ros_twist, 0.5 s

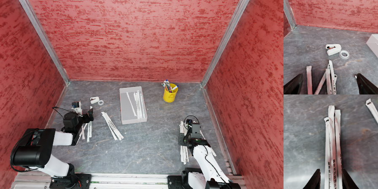R 231 -320 49, 49 -4 -87, -11 -99 -2, 33. L 386 311 96, 94 2 -34, 4 -100 8, 89. Camera -121 -55 894, 63 0 -78, 1 -100 1

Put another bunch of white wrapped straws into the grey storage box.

right_twist: {linear: {x: 0.001, y: 0.004, z: -0.001}, angular: {x: 0.00, y: 0.01, z: 0.00}}
right_gripper: {position: 0.032}
left_twist: {linear: {x: 0.000, y: 0.000, z: 0.000}, angular: {x: 0.00, y: 0.00, z: 0.00}}
left_gripper: {position: 0.090}
